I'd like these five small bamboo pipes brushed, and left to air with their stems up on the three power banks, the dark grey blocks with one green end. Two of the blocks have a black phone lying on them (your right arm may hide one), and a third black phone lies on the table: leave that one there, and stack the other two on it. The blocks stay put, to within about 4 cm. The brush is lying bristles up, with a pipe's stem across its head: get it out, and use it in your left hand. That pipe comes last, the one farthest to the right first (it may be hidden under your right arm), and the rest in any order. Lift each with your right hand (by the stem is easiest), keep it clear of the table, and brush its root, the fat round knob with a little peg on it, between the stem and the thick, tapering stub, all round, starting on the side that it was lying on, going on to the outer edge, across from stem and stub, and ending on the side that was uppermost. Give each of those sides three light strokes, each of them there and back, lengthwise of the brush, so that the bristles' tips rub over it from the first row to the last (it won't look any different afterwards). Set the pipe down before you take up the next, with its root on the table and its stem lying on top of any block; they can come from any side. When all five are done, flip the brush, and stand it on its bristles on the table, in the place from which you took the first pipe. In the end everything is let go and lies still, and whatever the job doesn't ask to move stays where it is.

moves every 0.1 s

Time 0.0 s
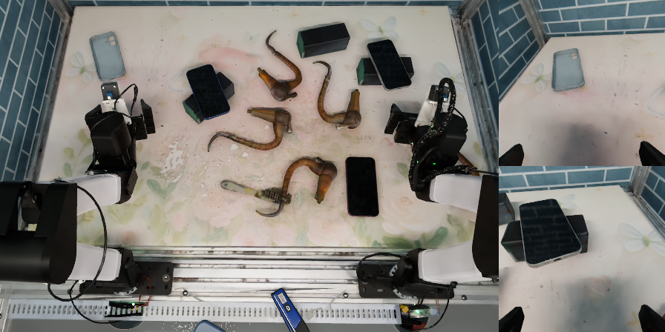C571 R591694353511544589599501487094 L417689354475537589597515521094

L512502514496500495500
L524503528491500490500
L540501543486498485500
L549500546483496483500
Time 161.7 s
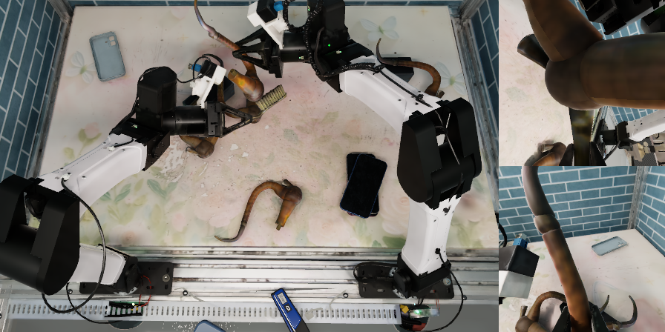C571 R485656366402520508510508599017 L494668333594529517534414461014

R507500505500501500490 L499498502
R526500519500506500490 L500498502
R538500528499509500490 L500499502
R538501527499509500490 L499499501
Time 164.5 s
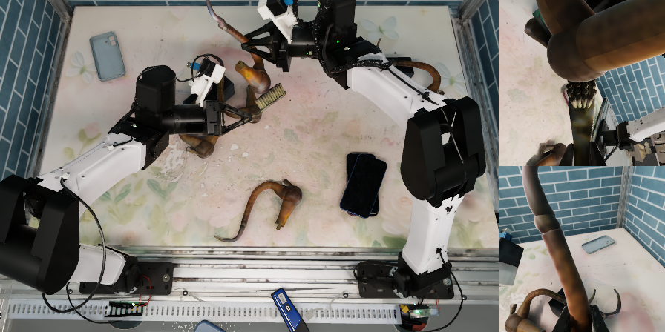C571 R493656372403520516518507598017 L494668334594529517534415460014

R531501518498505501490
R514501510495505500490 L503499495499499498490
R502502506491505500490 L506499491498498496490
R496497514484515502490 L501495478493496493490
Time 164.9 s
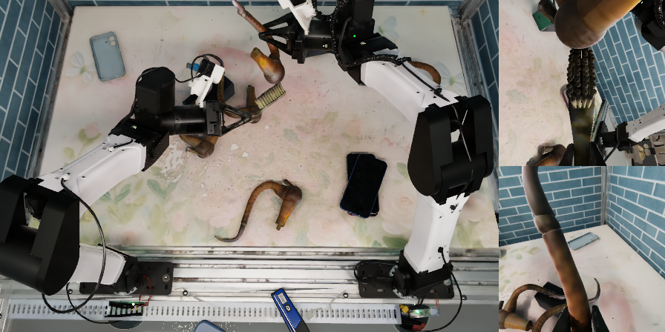C571 R500656378405521524526510596017 L494667334594528519533414461014

R494491524477525505490 L495490467487495490490
R493485523472535511490 L488478464483495487490
R494478519471541516490 L484469468481495485490
R498474508473544523490 L484464473480496484490
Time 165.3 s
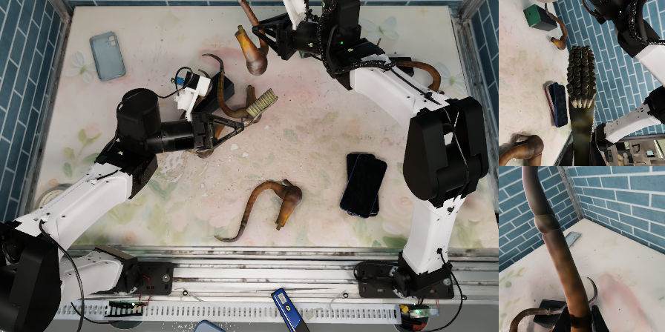C571 R497659383415527545552538576017 L489659325595519523525407472014

R503466498475546529490 L483465475478497483490
R509459490480547536490 L487467476477498484490
R513454486484547541490 L489469477477499484490
R516456480488545546490 L494470477477501485490
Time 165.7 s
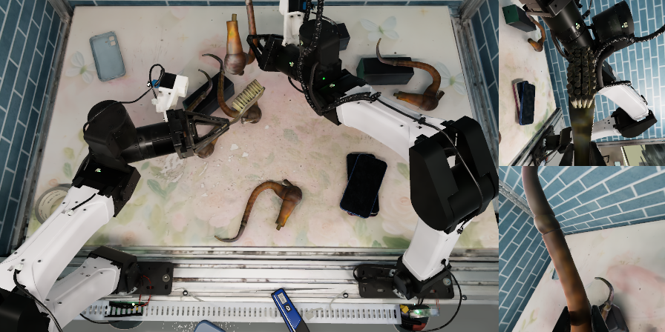C571 R495660376434526570564567536017 L484645319596506527510401486014

R518458477490544549490 L497471478478501485490
R518462473493538547490 L501474480480503487490
R517463469496533545490 L503476482484504488490
R516464469500525536490 L503485493487503491490
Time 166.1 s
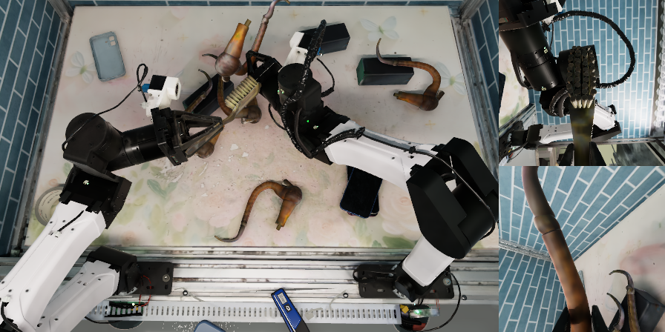C571 R495660365454518587546589506017 L483634315596497527497400499014

R515465470503518528490 L503490502490503494490
R514466477505512520490 L503497508492502497490
R513468483506508515490 L503500511493502498490
R511470490506506511490 L503501507495502499490
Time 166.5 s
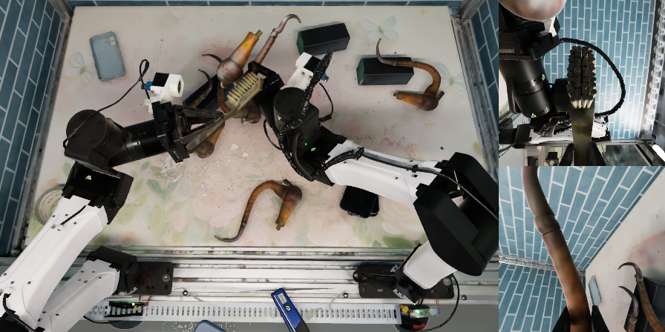C571 R496657358461513591534594501017 L484634317596495526494400505014

R509474494505504509490 L502500503497502499490
R507476496505503507490 L502498500
R506478496505502507490 L502498500
R505478496505502506490
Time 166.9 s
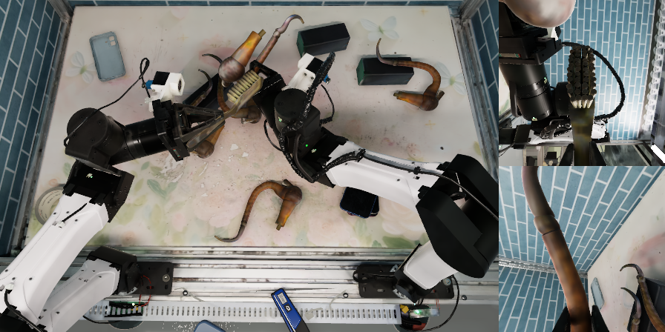C571 R497656358462512592532595501017 L484633317596495526493400505014

R505478496505502506490
R504480496505501506490
R503485497504501504490
R501494499
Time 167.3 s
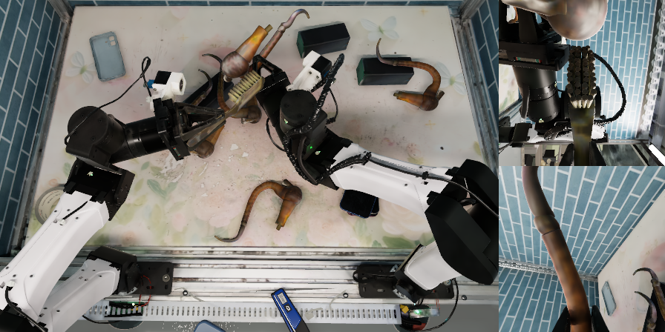C571 R498650357463505593527596505017 L484633317597495525493400507014

hold
R499504500
R499504500
R499504500
R499504500
R499504500
R499504500
R499504500
R499504500
R500504501
R500504501
R500503501
R500503501
R500503501
R500503501
R500503501
R500503501 L497500504500498500490
R500503501 L494500507500496500490
R500503501 L491500509500496500490
R499503500 L489501510500497500490
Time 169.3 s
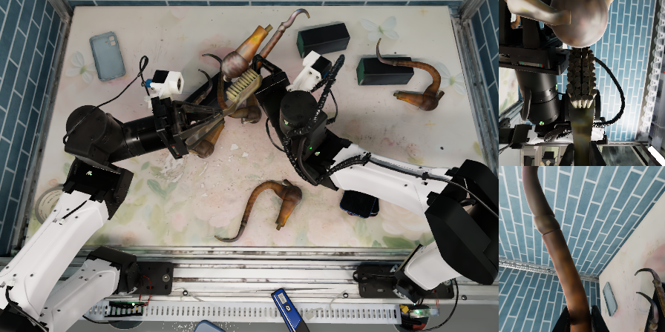C571 R498650357463505593527596506017 L483633319596495527493401507014

R499502500 L492501508
L495500504
R495500496500498500490 L497499502
R491499492500497501490 L497498501
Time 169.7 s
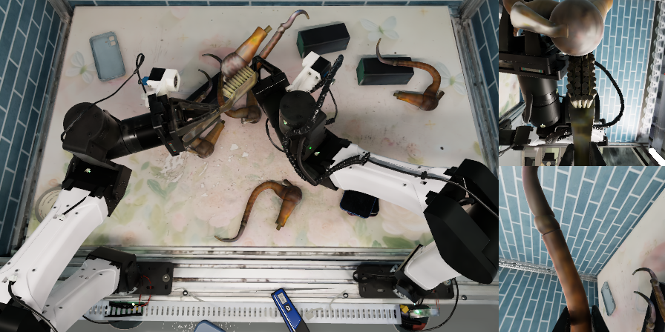C571 R498651357463506593527596505017 L482634320596495527493400507014

R480499482500494501490 L498499502
R469499473500491501490 L498499502
R469499472500491501490 L498499502
R475498477500492501490 L498500501
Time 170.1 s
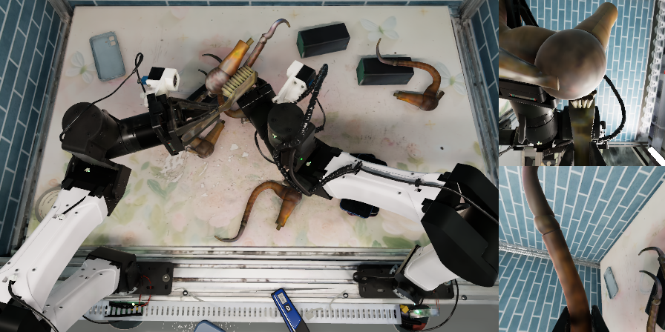C571 R489651349455506589527596507017 L481633320596495527493400507014

R493498493500498501490 L498500501
R506498506500502501490 L499500502
R519497518500506501490 L499501502
R528497526500508501490 L499501502
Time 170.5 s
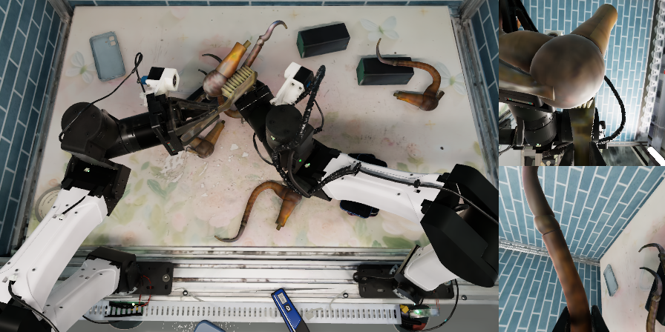C571 R490651350456506590527596507017 L481633320596495527493400507014

R530497527500509501490 L499501502
R525497522500507501490
R507496505501502502490
R493495495501498502490
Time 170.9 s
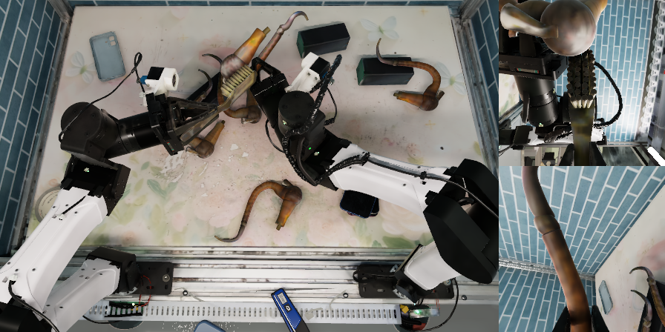C571 R497652357463507593529596504017 L481633320596495527493400507014

R479495482501494502490
R469495473501491502490
R469495472501491502490
R475495476501492503490
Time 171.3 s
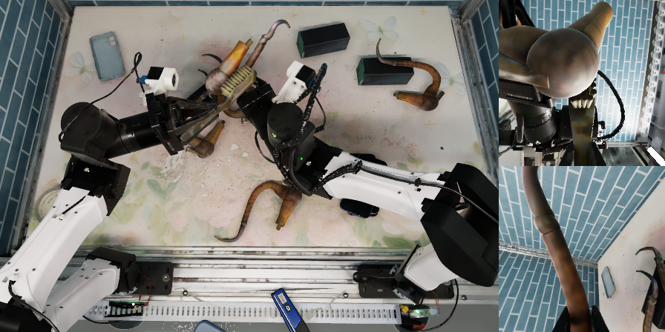C571 R489652349455507589528596507017 L481633320596495527493400507014

R493494493501498503490
R505494505501502503490
R518494517501505503490 L499501501
R528494525501508503490
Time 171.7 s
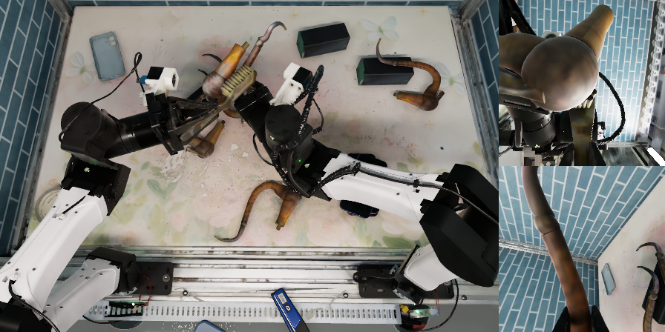C571 R490652350455507589529596506017 L481633320596495527493401507014

R531493527501509503490
R527493522501508503490
R508493506501503503490
R494493495501499503490
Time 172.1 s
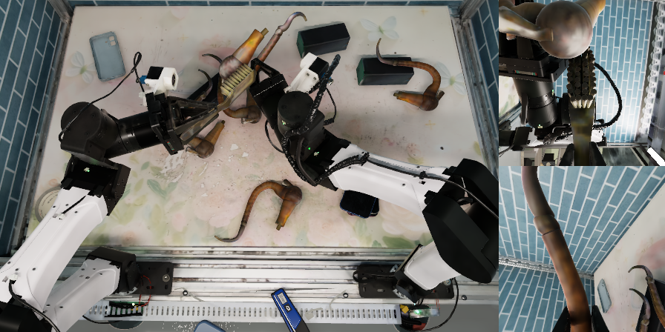C571 R497652356462508592530595504017 L481633320596495527493401507014

R481492483501495504490
R471492474501492504490
R470493472501492504490
R475492476501493504490
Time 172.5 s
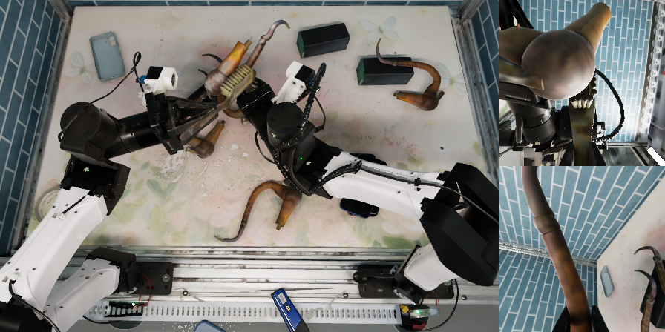C571 R489653349454508589529595507017 L481633320596495527493400507014

R493492493501498504490
R506492506501502504490
R520492518501507504490
R530492527501509504490 L500501500
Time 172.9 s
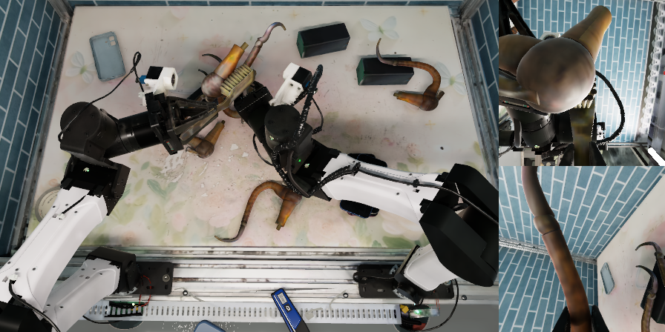C571 R490653350455508589530595506017 L481633320596495527493400507014

R532492528501510504490
R527492523501509504490 L500501500
R514491511501505504490 L504500494
R507491505501503504490 L508499489
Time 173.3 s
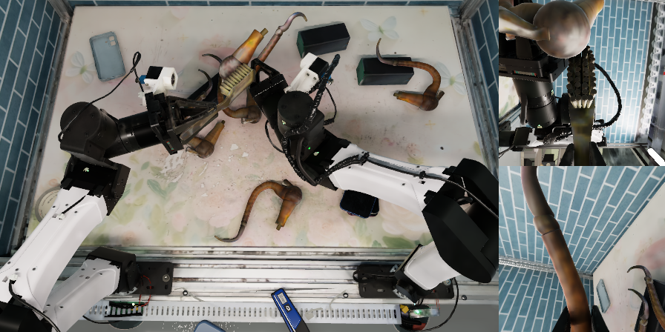C571 R497653357462508592530595504017 L481633320596495528493401507014

R503492507501502503490 L505498479
R503492513501502502490 L500498471501499501490
R504497524502503494490 L490503475504495504490
R504499534502503486490 L484509484507492507490
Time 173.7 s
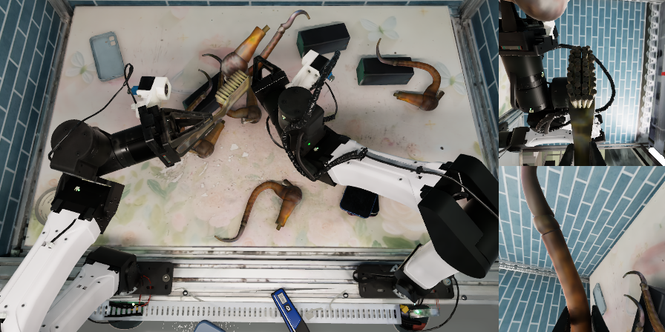C571 R499655361465510593534594503017 L479630314594493532492400502014

R508505544501503471490 L478518509512484513490
R512510548500503460490 L474526530516478518490
R519517549498502451490 L469530543519473526490
R524524548495501445490 L465530546522472531490
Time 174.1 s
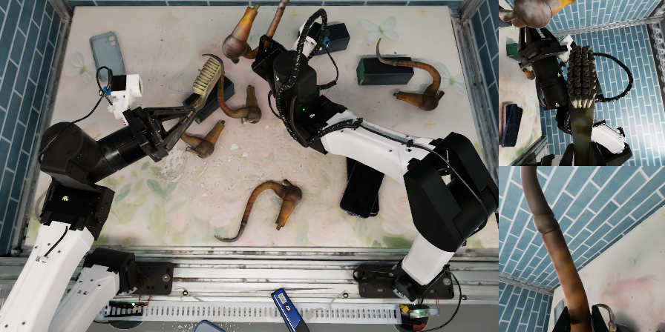C571 R503659377475522594566575500017 L470636322584502554510401487014

R529529544492498442490 L460528545522473537490
R534531541490497441490 L456522542523475541490
R540530536487494442490 L452519537522478546490
R544529532485493443490 L450518532519480549490
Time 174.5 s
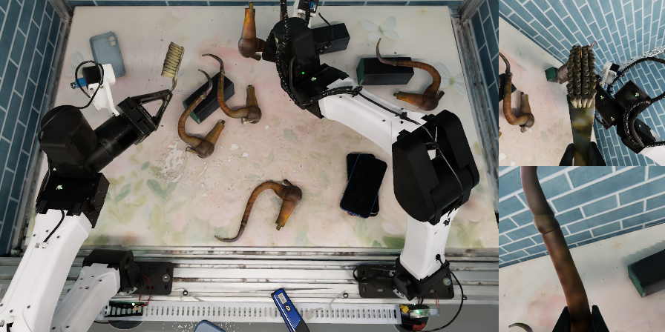C571 R514669391490542590596528498017 L455646336560519578551416481014

R548527527483491444490 L447521526514483553490
R551527524481489445490 L446523522510485555490
R554527518478487447490 L445523515505489555490
R556527514476486448490 L446522510501492554490
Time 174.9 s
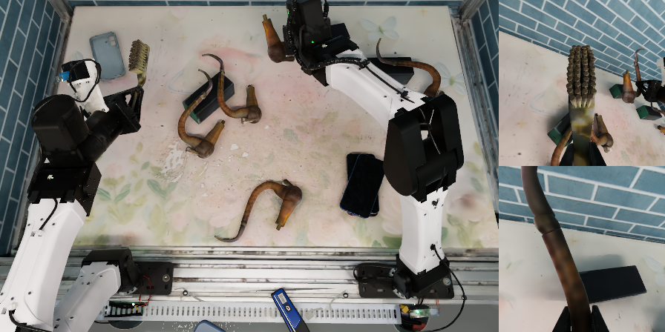C571 R529677400506559580597478509017 L437655343530537588588454490014

R553528507476486454490 L456516505499496546490
R548529502477486460490 L467510502498499538490
R534532497482490471490 L483502501499502525490
R521534496488493481490 L494495502501503514490
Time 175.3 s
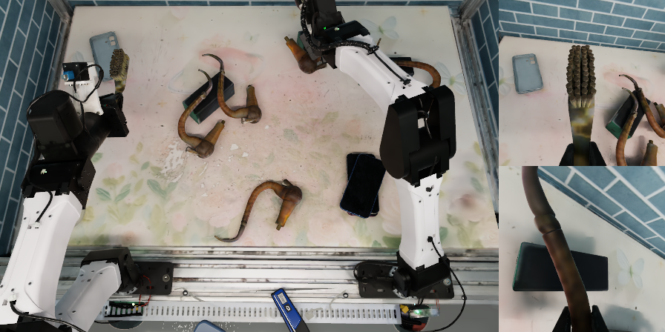C571 R542687402520570568581449528017 L426661344511548587599486495014

R511530497493497489490 L500491502502504507490
R506527498497499494490 L503489503503504504490
R504522499499500497490 L504488503503504502490
R504518500 L505488503503503501490
